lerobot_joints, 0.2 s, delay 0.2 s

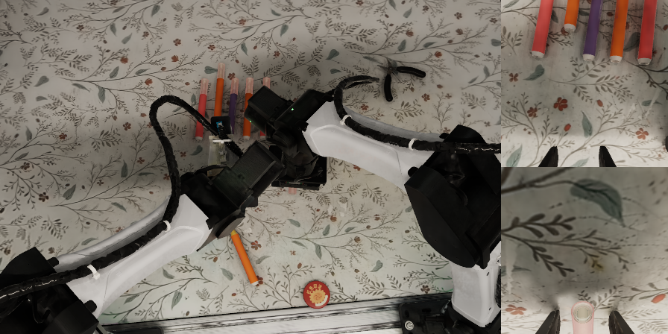R joints 40 122 85 -57 -5 50, 269 -50 15, -13 1 -99, -17 -99 1, 36. L joints -50 96 57 -30 -23 -44, 278 73 69, 50 0 -86, -2 -100 -1, 33. Camera 50 46 849, 30 -2 -96, -9 -100 -1
{"right_j1.pos": 40.5, "right_j2.pos": 121.9, "right_j3.pos": 84.5, "right_j4.pos": -57.1, "right_j5.pos": -4.8, "right_j6.pos": 50.5, "right_grip.pos": 38, "left_j1.pos": -50.1, "left_j2.pos": 96.0, "left_j3.pos": 56.5, "left_j4.pos": -29.8, "left_j5.pos": -22.9, "left_j6.pos": -44.3, "left_grip.pos": 35}

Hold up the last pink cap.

{"right_j1.pos": 40.5, "right_j2.pos": 121.9, "right_j3.pos": 84.5, "right_j4.pos": -56.9, "right_j5.pos": -4.8, "right_j6.pos": 50.5, "right_grip.pos": 37, "left_j1.pos": -78.8, "left_j2.pos": 97.9, "left_j3.pos": 60.0, "left_j4.pos": -55.5, "left_j5.pos": -31.3, "left_j6.pos": -95.6, "left_grip.pos": 36}
